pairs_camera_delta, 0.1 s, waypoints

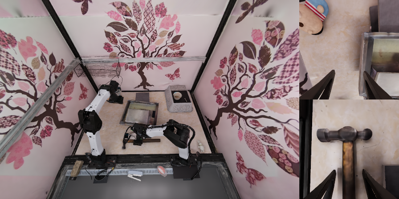R -124 349 856, -47 59 66, -2 -75 66, 63. L -282 28 920, 5 42 91, 99 10 -10, 68. Camera 899, -1 -65 -76

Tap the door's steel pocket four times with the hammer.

R: position x=-2 y=+1 z=+2 rotation rx=+0.1 ry=-0.3 rz=+0.0 grip=-1 | L: position x=-1 y=+0 z=+1 rotation rx=-0.3 ry=+0.0 rz=+0.0 grip=+1
